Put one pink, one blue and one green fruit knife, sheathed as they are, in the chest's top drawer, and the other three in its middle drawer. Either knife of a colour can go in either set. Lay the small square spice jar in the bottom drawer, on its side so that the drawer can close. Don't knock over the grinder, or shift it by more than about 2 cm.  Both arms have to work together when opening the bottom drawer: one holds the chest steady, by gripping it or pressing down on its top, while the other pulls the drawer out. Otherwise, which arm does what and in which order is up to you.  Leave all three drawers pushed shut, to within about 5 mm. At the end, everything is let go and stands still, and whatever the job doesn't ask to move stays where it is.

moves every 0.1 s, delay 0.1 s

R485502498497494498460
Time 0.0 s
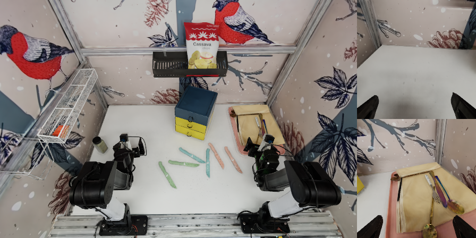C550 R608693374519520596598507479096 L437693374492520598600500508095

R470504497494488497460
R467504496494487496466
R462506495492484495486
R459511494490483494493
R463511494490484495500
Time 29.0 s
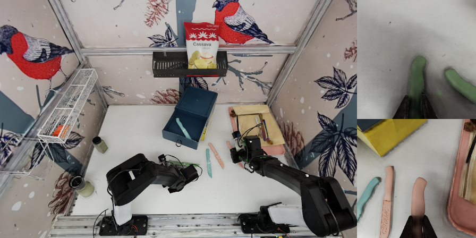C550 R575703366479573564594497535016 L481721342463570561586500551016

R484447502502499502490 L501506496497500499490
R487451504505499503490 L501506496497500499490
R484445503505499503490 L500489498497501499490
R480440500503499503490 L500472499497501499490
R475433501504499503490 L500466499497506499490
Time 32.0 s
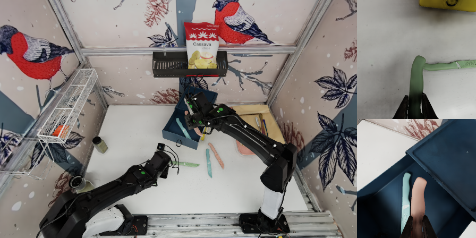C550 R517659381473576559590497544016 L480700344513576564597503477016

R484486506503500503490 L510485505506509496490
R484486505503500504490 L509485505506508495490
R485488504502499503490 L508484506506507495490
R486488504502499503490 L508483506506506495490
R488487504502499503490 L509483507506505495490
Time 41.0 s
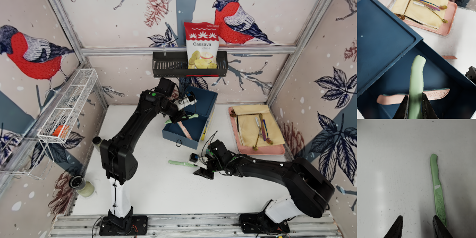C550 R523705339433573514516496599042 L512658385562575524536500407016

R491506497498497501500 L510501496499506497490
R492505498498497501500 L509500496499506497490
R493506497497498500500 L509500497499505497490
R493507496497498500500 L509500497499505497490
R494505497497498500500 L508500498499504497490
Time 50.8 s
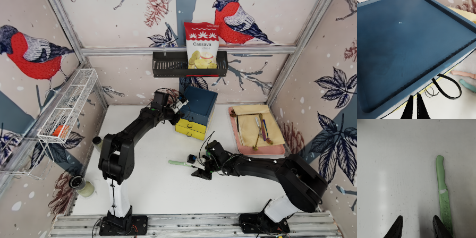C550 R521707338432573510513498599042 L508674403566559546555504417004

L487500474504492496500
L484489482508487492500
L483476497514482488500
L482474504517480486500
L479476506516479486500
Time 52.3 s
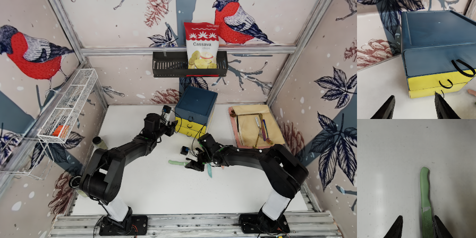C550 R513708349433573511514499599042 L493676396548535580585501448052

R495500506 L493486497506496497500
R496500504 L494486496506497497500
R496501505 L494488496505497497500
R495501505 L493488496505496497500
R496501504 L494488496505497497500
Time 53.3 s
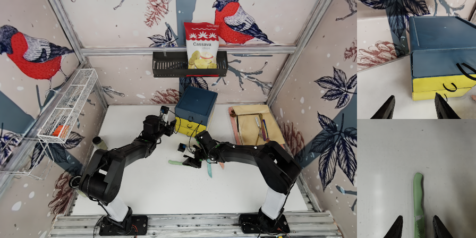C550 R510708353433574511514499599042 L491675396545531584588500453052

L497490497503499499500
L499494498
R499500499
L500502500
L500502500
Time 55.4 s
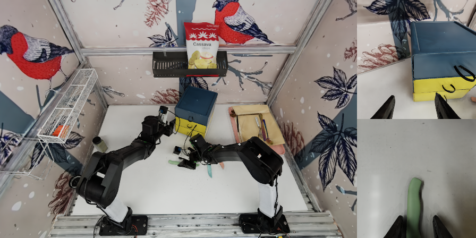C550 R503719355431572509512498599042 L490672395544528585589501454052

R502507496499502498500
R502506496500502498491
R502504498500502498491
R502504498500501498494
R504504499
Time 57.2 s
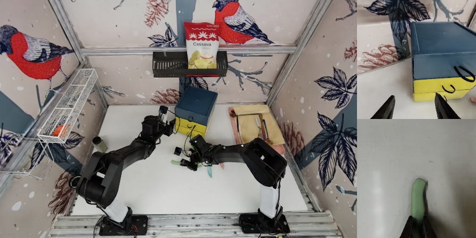C550 R507718353437577511518500598016 L490672395544528585589501454052

R507438510506520522490
R508434516508521524490
R510432519509522526490
R514432521509523526490
R517432520509523526490
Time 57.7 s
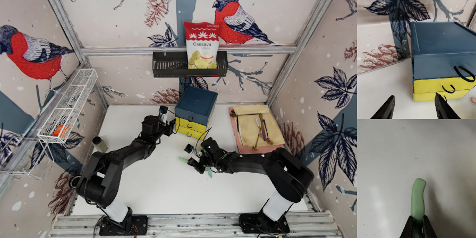C550 R518708350434570528543504590016 L490672395544528585589501454052

R516433519509521525490 L506511491
R516434518509520524490 L513522483
R509442517509515521490 L514525481
R511444515509515521490 L516531480
R514444514509516521490 L517530483
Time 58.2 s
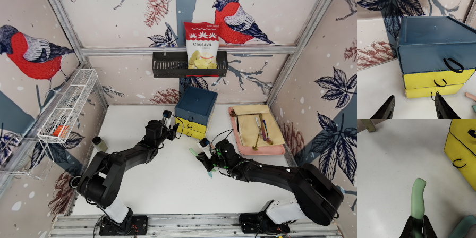C550 R528696353434558548564510576016 L495676391546529584587501452052

R512447512509514519490 L514525487
R514443513509515519490 L519525489
R516442513509516520490 L522522493503497499500
R515449511509514518490 L518518495503497499500
R508458509508508514490 L521518498502497499500
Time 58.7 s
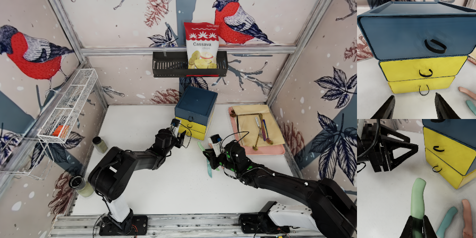C550 R537687354438548562577518562016 L506687386547529583587501451052

R500468508506503511490 L520513505502496499500
R497472507506501509490 L514507507502496498500
R495472506507500509490 L510501512503497498500
R494471505507499508490 L505496516503497498500
R494471505507499508490 L505497520503497498500
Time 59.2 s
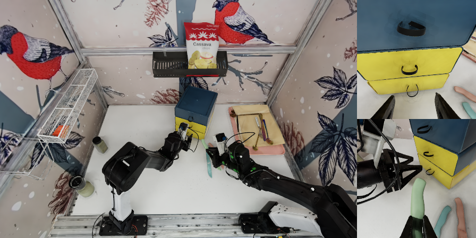C550 R539685355441546566580521557016 L513693388546530584587502451052

R494471505508499508490 L505500520
R494473505507499507490 L501503515
R494479504506498506490 L499504513
R495486503504498504490 L498504511
R496491502502499502490 L499505511
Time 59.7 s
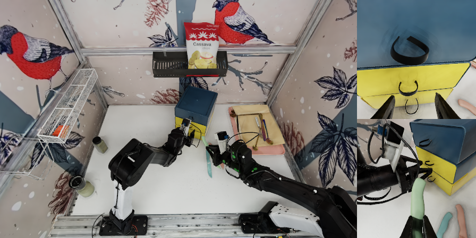C550 R538680356439539569579522558016 L517691394546527585588501452052

R498495501 L499505510
R499498500 L498506508
L498507508
R500503499 L498509508
R500503499 L497509506
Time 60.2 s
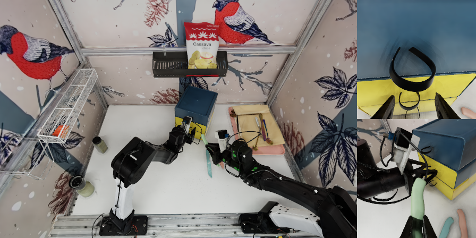C550 R538677357438537569578523558016 L518691397545525585588501453052

R500502499 L497509503
R500502499 L496509501
R501502500 L496508501
R501502500 L496508501
R501502500 L496508501498500502494
L497507500498500501494
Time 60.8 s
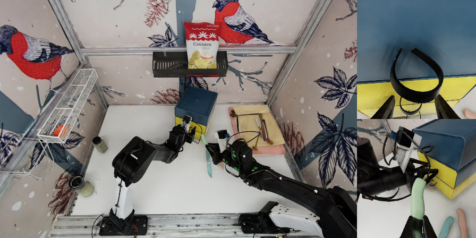C550 R538678357438537569578523558016 L517691398545526586588501453051

L498506500
L500503499
L500502499
hold
L500501499500500500465
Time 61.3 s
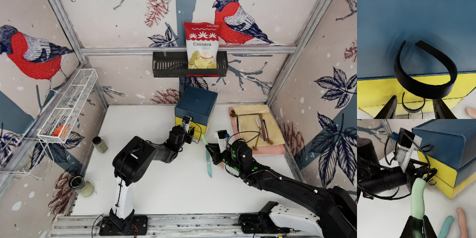C550 R538678357438538569578523558016 L517693399545527585588501453046

L500501499500500500466
L501501499500500500482
L501501499500500500483
L501501499500500500483
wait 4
L497501495
L495501489
L489501476
L484501463
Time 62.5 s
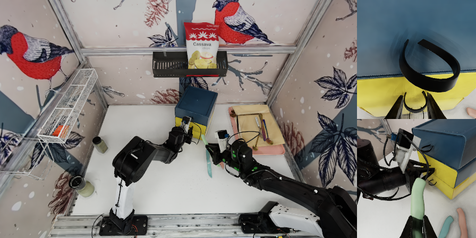C550 R538678357438538569578523558016 L516693398544526586589502454030

L483501461
R491491508 L484501463
R482482516 L485501466
R475474523500499499490 L484501464
R479482517 L487501471
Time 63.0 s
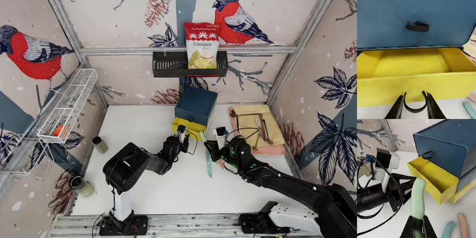C550 R535673360437536569578523559016 L511693384544526586589502454030

R480490516497499498490 L487501471
R477497518496500497490 L487501469
R471497523496500496490 L485501464
R477498518497500497490 L488501471
R476502518497500498490 L490501476
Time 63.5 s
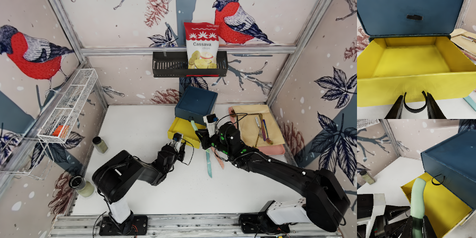C550 R524665369436536568577522560016 L506693372544526586589502454030

R476508517497501498490 L491501479
R472512519497501498490 L492501479
R475512516 L493501481
R482509512 L494501485
R486507510 L495501488
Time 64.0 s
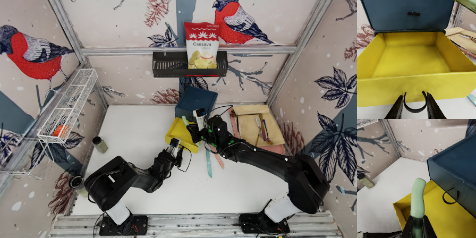C550 R514665376436538567577523560016 L503693365544526586589502454030

R487508508500502500490 L496501489
R488510507 L496501490
R488510506 L496501491
R489506507 L497501491
R490502506 L497501492
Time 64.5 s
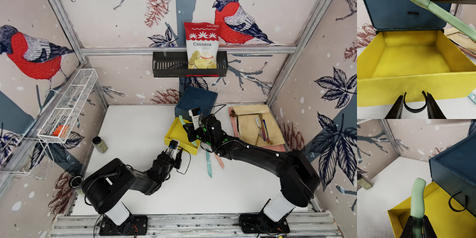C550 R510668378437539567578522559016 L503693363544526586589502454030

R490502506 L497501493
R490503506 L498501494
R491504505 L498501494
R493505504 L498501494
R494504502 L498501495
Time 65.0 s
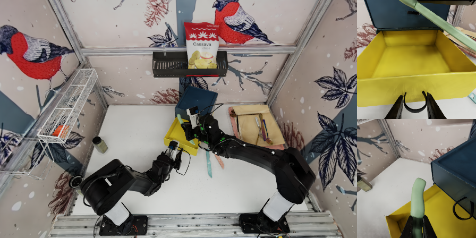C550 R508668380438539568578522559016 L502693362544526586589502454030

R495503502 L499501498
R495503502
R495503502
R496503501
R498501500
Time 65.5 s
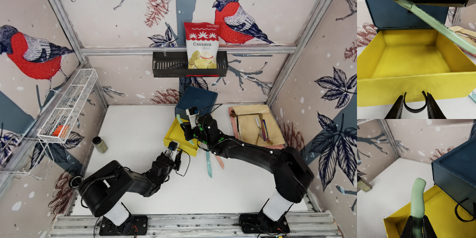C550 R507668380438538568578522559016 L502693361544527586589502454030

hold
hold
hold
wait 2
R501513503497501495490
R503525506493502489490
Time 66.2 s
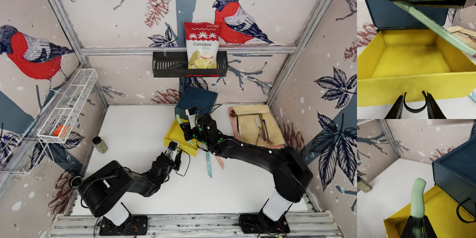C550 R507668380438538569578522558016 L502693361544527586589502454030

R504537509490503484490
R508546508487503480490
R511552506486503477490
R513553505485502476490
R515553505485502476490
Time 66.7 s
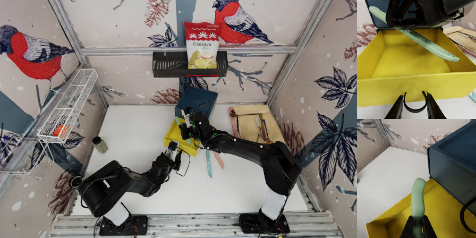C550 R506678384447553566583516554016 L502693361544527586589502454030

R516553505485502476490
R516547502487502478490
R516541500489502480490
R516531497491501484490
R515523497493501488490
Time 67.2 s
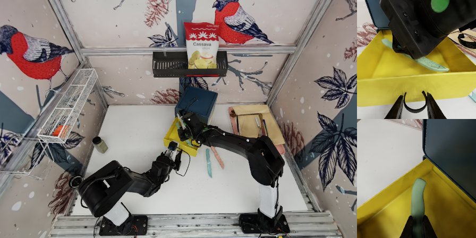C550 R506691387462570560587504550016 L502693361544527586589502454030

R514516497495500491490
R512513497496500493490
R510512497497499494518
R509511497497499495518
R509510498497499495516
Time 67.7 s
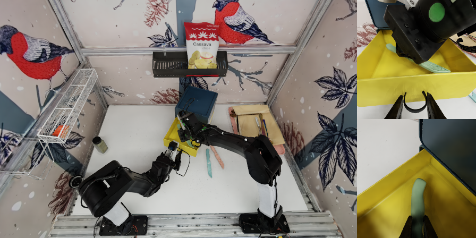C550 R508693387466573559587501549024 L502693361544527586589502454030

R508510498497499495500
R508510498497500495500
R506508498498500497500
R502490495503499505500
R498472492508498513500
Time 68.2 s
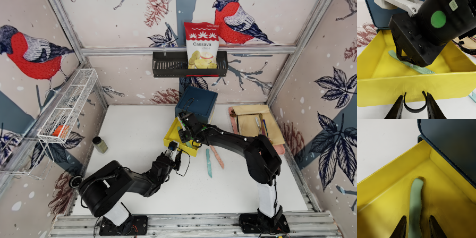C550 R509695387468576557587499550032 L502693361544527586589502454030

R496458488512497519500
R491438488516496525500
R497426487514501523500
R506427482510506518500
R520444477505509512500
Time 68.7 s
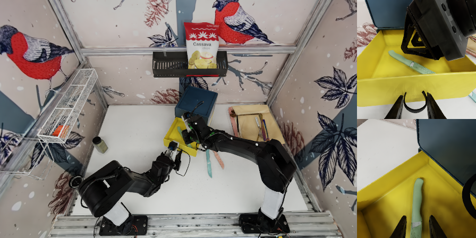C550 R512685383458565563586506551032 L502693361544527586589502454030

R530465472500510506500
R538485469497511501500
R530496476496509500500
R531500475496509499500
R533501474496509499500
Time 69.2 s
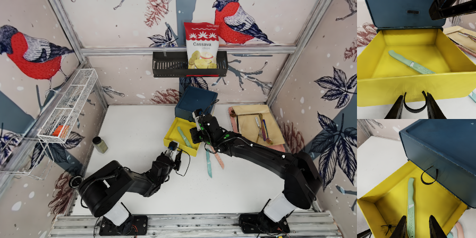C550 R522673375462561569590509542032 L502693361544527586589502454030

R539501469496510499500
R531497475498508500500
R529503477498509500500
R530513476497510499500
R534522472496512498500
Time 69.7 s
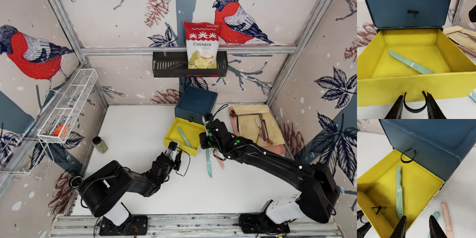C550 R534674368471565570594507533032 L502693361544527586589502454030

R526516477497510499500
R519518481499510500500
R515525483499511500500
R516535481499512499500
R511524487500510500500
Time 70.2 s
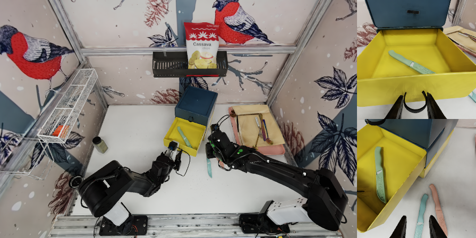C550 R544685360483571568598502522033 L502693361544527586589502454030

R506523492501511501511
R501524496502511501511
R501532494501510500506
R503532493500509500500
R503520495502508501500
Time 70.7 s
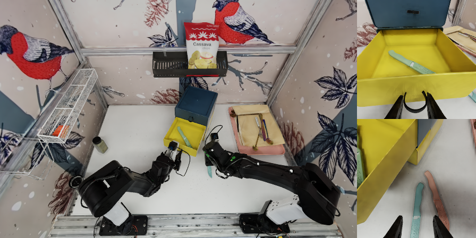C550 R546697356493573568599498513043 L502693361544527586589502454030

R500513497503507502500
R499511498502506502500
R501513497502506502500
R502513496501505501500
R502511495501505501500
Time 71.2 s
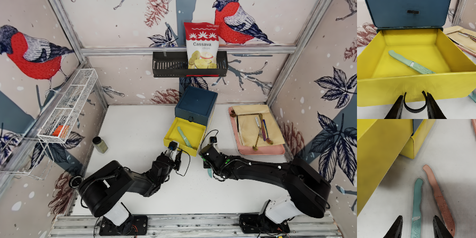C550 R545703356498573568600497507043 L502693361544527586589502454030

R501509496501504501500
R501509496501504501500
R501509496501504501500
R502508496501504501500
R502505496502503501500
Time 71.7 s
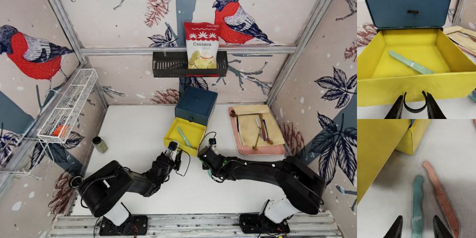C550 R545707355500574567600496504043 L502693361544527586589502454030

R502503496502502501500
R502502496
R503503496
R503503495
R503502496
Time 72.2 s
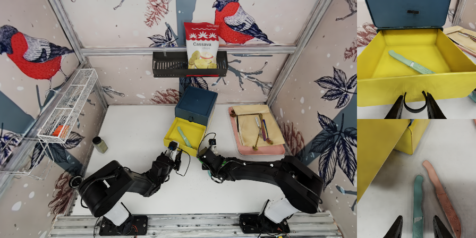C550 R545707355500573568600497503043 L502693361544527586589502454030

R501499498
R500498500
R500497501
R500498500
hold
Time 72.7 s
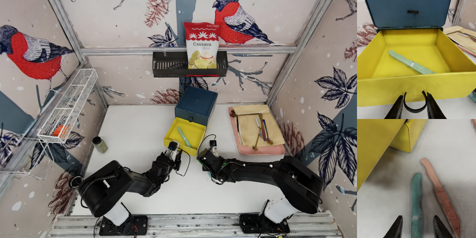C550 R546708354501573568600497502043 L502693361544527586589502454030

hold
R500498500
R500498500
hold
hold
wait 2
